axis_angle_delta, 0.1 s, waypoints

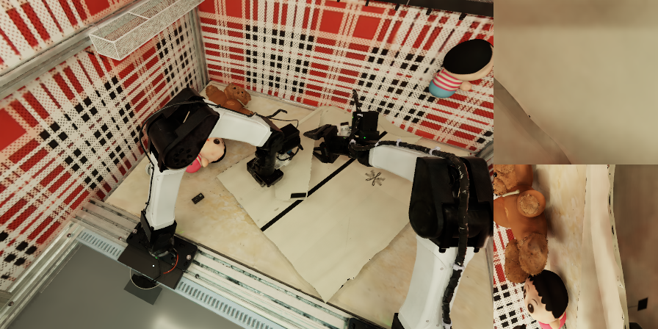R 464 18 104, 27 83 -50, -18 -46 -87, 60. L 302 116 22, 3 1 -100, -46 -89 -2, 0. Camera -116 -7 700, 55 24 -80, 40 -92 0

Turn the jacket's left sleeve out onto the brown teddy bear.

right position: 0.1 0.1 0.2; rotation: 0.62 -0.78 -0.02 1.4
left position: -0.8 0.1 -0.5; rotation: -0.04 0.82 -0.57 2.8
